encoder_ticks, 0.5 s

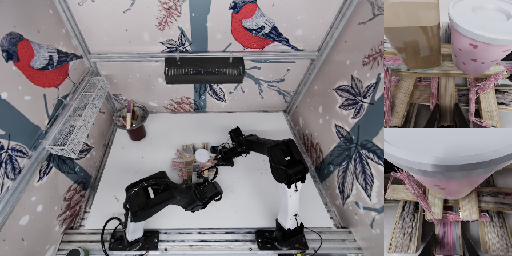R joints 19 122 77 -32 -42 -69, 357 -64 23, -7 69 -72, 100 6 -4, 31. L joints -64 109 44 7 -53 -56, 276 42 30, 86 7 -51, 10 -99 4, 19. Camera -116 55 895, 63 1 -77, 0 -100 -1
2260,3434,2919,1681,1573,1267,31,1325,3284,2551,2123,1448,1410,19

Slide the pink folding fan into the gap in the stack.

2260,3429,2919,1684,1582,1269,29,1325,3284,2551,2123,1448,1410,17
